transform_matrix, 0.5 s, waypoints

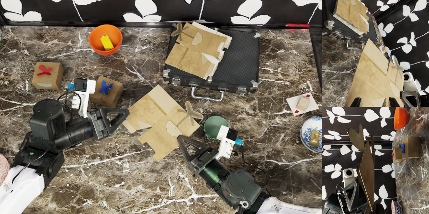R 244 -41 176, 75 66 -1, -1 0 -100, 2. L 302 111 209, 49 -83 -28, -35 -48 81, 29. Camera -1 -3 939, 40 2 -92, 1 -100 -2
right matrix: 0.665 -0.009 0.747 0.244 -0.747 -0.004 0.665 -0.041 -0.003 -1.000 -0.010 0.176; gripper: 0.002
left matrix: 0.803 -0.345 0.486 0.302 0.294 -0.479 -0.827 0.111 0.518 0.807 -0.283 0.209; gripper: 0.029

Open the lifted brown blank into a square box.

right matrix: 0.509 -0.018 0.860 0.257 -0.861 -0.015 0.509 -0.055 0.003 -1.000 -0.023 0.171; gripper: 0.001
left matrix: 0.794 -0.361 0.489 0.302 0.291 -0.481 -0.827 0.110 0.534 0.799 -0.277 0.216; gripper: 0.030
